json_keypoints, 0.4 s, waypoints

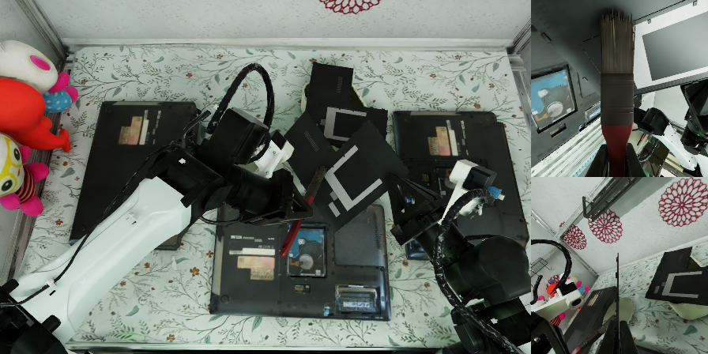R 281 -188 245, 89 46 -4, 34 -71 -61, 2. L 253 -45 198, -13 -77 -63, -7 -63 78, 13. Camera 54 23 821, 39 -2 -92, -5 -100 0
{"right": {"points": [174.8, -243.4, 249.6, 277.6, -180.7, 251.7, 285.0, -196.1, 238.4]}, "left": {"points": [268.8, 46.5, 274.0, 252.1, -55.5, 211.0, 254.4, -35.1, 185.7]}}

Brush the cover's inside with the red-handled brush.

{"right": {"points": [174.2, -242.3, 253.9, 276.8, -179.5, 259.0, 284.1, -193.5, 246.7]}, "left": {"points": [238.2, 10.0, 302.6, 224.9, -87.2, 232.8, 226.0, -74.3, 217.5]}}
